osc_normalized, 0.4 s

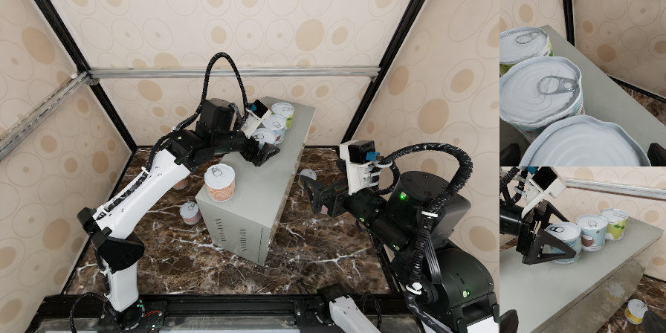R 214 -227 453, 89 40 -23, 41 -91 1, 97. L 386 -114 393, 47 -79 -40, -86 -51 0, 97. Camera -57 -59 799, 64 -1 -77, -2 -100 0

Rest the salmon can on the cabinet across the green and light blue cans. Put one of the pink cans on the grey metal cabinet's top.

[-0.012, 0.119, -0.004, -0.008, 0.008, 0.106, -1.00, -0.020, 0.169, 0.292, -0.108, 0.046, 0.111, -0.99]
